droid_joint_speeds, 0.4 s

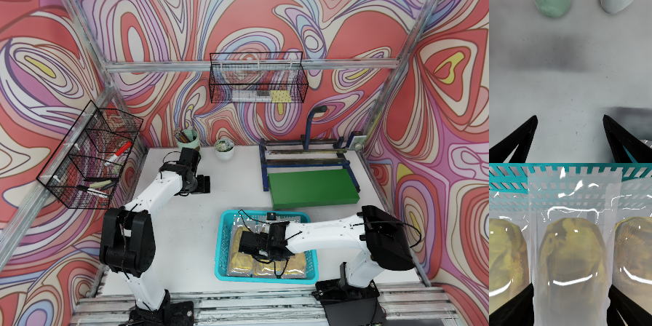R joints 71 91 56 -51 22 79, 152 -67 68, 37 -6 -92, -18 -98 -1, 72. L joints -19 101 79 -43 -6 -13, 406 187 127, 42 -2 -91, -6 -100 0, 92. Camera -142 52 880, 65 -8 -75, -13 -99 -1

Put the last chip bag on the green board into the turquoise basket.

[0.03, -0.15, 0.55, -0.71, -0.01, 0.04, 0.00, 0.00, 0.00, 0.00, 0.00, 0.00, 0.00, 0.00]
